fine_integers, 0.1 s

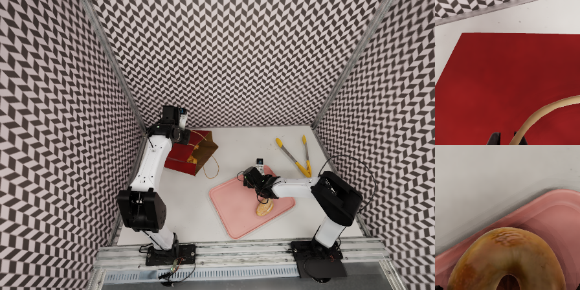R 338 -101 38, 70 -10 -71, -11 -99 3, 92. L 438 259 263, 63 -9 -77, -23 -97 -8, 8. Camera -112 116 881, 62 -2 -78, -3 -100 0
33801,-10104,3802,28405,-1394,11672,9209,43838,25900,26287,29298,-3780,10524,793

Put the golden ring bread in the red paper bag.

34388,-9809,2246,28666,-1243,11568,8776,43850,25899,26303,29291,-3786,10542,740
